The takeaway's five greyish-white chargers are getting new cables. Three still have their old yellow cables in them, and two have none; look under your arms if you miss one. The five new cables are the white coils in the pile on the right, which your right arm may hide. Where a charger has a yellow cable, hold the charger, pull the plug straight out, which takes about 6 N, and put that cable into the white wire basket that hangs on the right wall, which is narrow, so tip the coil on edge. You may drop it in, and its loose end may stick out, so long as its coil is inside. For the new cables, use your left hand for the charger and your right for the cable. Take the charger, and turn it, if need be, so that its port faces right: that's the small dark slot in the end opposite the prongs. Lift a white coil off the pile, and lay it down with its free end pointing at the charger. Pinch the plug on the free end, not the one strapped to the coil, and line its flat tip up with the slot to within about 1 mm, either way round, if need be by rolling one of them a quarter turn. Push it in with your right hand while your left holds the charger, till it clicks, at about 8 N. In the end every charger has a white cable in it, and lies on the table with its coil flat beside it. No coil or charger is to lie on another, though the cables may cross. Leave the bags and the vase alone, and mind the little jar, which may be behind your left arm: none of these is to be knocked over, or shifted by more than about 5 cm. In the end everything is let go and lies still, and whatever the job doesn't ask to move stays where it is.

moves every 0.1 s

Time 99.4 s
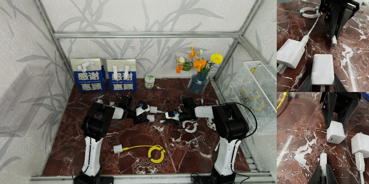C551 R540713361414550503493482598011 L517713364589546502509488401035

R494495507503501501490
R493496510504502501490
R491498509503502501490
R491500507
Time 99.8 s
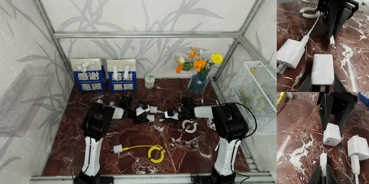C551 R538712362413549505494479598011 L517713364589546502509488401035

R492502506501502500490
R494504507
R495505506501503500490
R495506505
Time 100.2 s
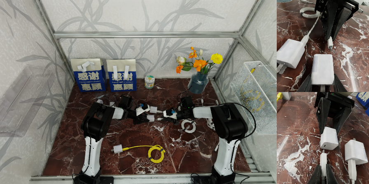C551 R536711364412547507495477597011 L517713364589546502509488401035

R496508504
R496507505
R497507505
R497508504500502499490
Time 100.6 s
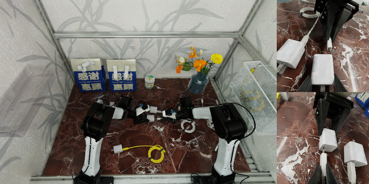C551 R535710364412547508496476597011 L517713364589546502509488401035

R498509504
R499509503
R500509503
R500510502498501498490
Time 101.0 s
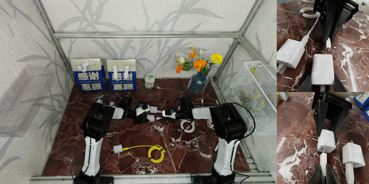C551 R534710365412546509496474597011 L517713364589546502509488401035

R500510501498501498490
R500509501498501498490
R501505502
R501502502
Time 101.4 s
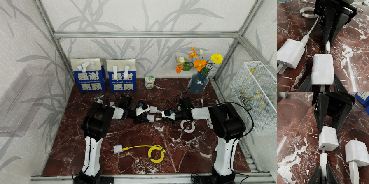C551 R534713365413548508496476597011 L517713364589546502509488401035

R500500502
R500499502
R500499502
R500498502
R500498502
hold
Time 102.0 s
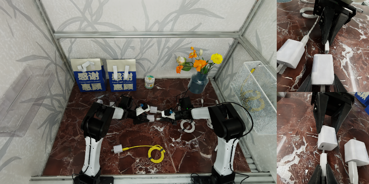C551 R534713365413548509497476597011 L517713364589546502509488401035

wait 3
R500500498
R499500497
R499500497
R498500497
R497500497
R497500497
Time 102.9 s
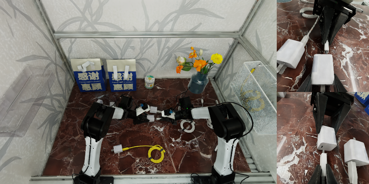C551 R534713365413548509497477597011 L517713364589546502509488401035

R497500497
R496500497
R496500497
R497501497
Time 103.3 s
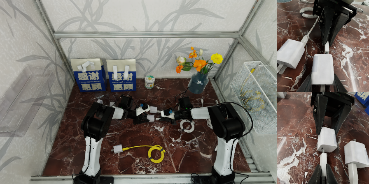C551 R533712365413548509497477597011 L517713364589546502509488401035

R498501497
R498501497
R498502497
R498502497
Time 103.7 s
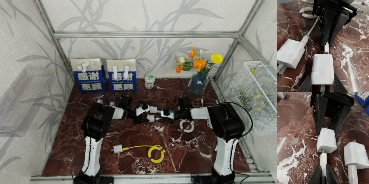C551 R533712365413548509497476597011 L517713364589546502509488401035

R498502497
R499502497
R498502496
R498501497
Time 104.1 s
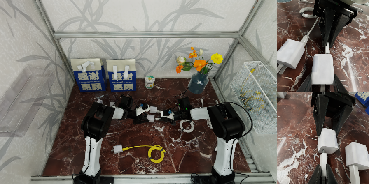C551 R532713365413548509497477597011 L517713364589546502509488401035

R498500498
hold
R498499499
R498499499
R498499499
R498499499
R498499499
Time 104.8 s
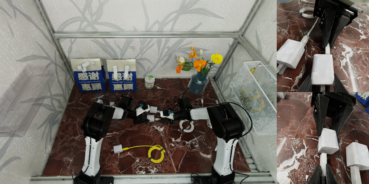C551 R532713365413548509497477597011 L517713364589546502509488401035

R498499499
R498499499
hold
hold
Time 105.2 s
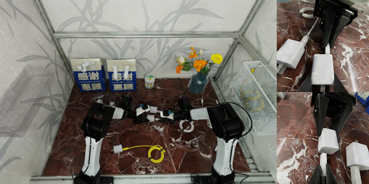C551 R532713365413548509497477597011 L517713364589546502509488401035

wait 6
R502500500
R502500500
hold
R501500500
R501500499
R500499499
hold
R499499499
hold
R499499499
R498499499
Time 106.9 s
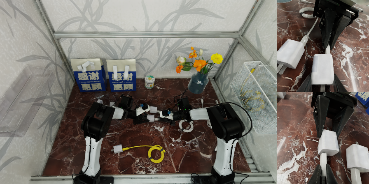C551 R531713364413548509497476597011 L517713364589546502509488401035

R498499499
R498499499
R498499499
R498499499
